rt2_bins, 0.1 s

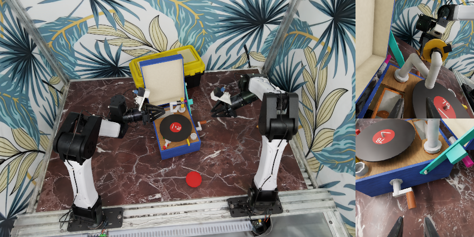R 381 -200 110, -4 81 -58, 99 -5 -14, 28. L 393 34 140, 16 -98 -7, -84 -18 51, 30. Camera -139 -7 882, 55 -3 -84, -8 -100 -1

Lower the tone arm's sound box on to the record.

0 128 128 128 128 128 128 180 129 127 128 127 126 126 174
